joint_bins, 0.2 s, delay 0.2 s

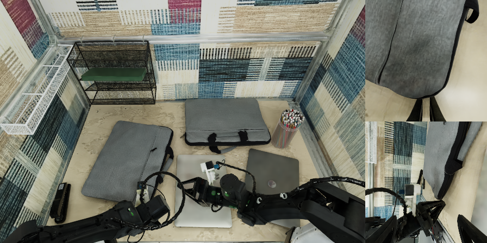R joints 56 87 24 49 -15 76, 192 48 125, 32 91 -25, 8 -29 -96, 78. L joints -59 58 23 -41 -25 -60, 148 195 27, 46 4 -89, 7 -100 -1, 10. Camera -124 40 876, 64 1 -77, -1 -100 -3

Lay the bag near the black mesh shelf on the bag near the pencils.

129 152 138 148 128 151 216 132 127 147 109 129 131 0
